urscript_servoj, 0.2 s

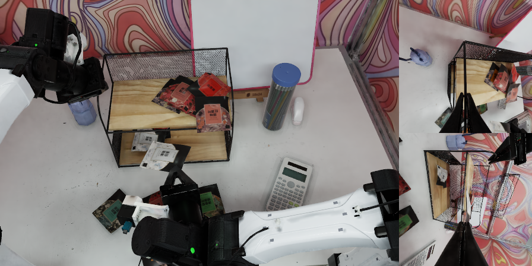R joints 84 90 56 -10 70 -50, 196 27 197, 96 14 -23, 23 6 97, 3. L joints -13 91 91 -53 12 -21, 399 183 241, 52 -32 -79, -1 -93 37, 4. Camera -120 -1 790, 57 -3 -82, -6 -100 -1
servoj([1.4645, 1.5783, 0.9744, -0.1676, 1.2217, -0.8701]) # right
rq_move(246) # right
servoj([-0.2186, 1.5939, 1.5862, -0.9263, 0.2031, -0.3651]) # left
rq_move(245) # left

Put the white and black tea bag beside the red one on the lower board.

servoj([1.4473, 1.6531, 0.7779, 0.1346, 1.1892, -0.8427]) # right
rq_move(255) # right
servoj([-0.2200, 1.6060, 1.6062, -0.9683, 0.2063, -0.3648]) # left
rq_move(255) # left
